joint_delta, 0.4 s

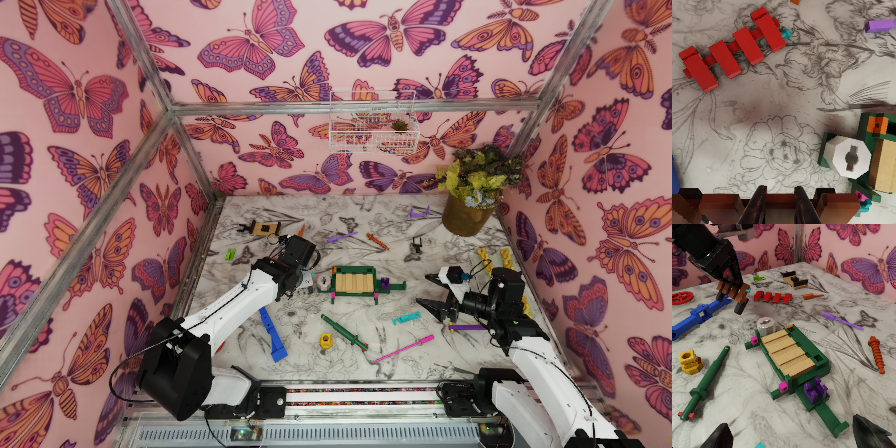R joints -2 46 22 -9 -58 -30, 227 -166 180, 48 83 -28, 87 -50 1, 70. L joints -29 79 55 -40 -16 -39, 301 189 123, 50 4 -87, 21 -98 7, 20. Camera -120 61 885, 63 1 -78, -1 -100 -2

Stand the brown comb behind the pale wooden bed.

R500500500500500500499 L368529474685341470480
